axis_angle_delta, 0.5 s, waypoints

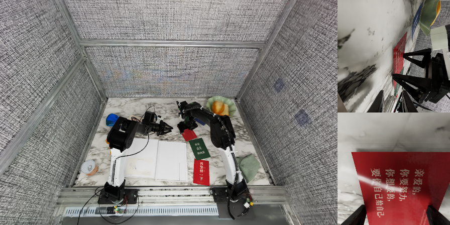R 402 -96 16, -1 2 -100, 39 -92 -3, 79. L 403 18 33, 12 -92 -39, 16 -37 92, 25. Camera -141 52 868, 64 -2 -77, -2 -100 2

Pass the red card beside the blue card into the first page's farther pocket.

right position: -0.4 -0.5 -0.3; rotation: 0.83 0.56 -0.03 10.9; gripper: 7.2
left position: 1.7 -2.4 -0.3; rotation: -0.01 -0.60 0.80 2.4; gripper: 2.5
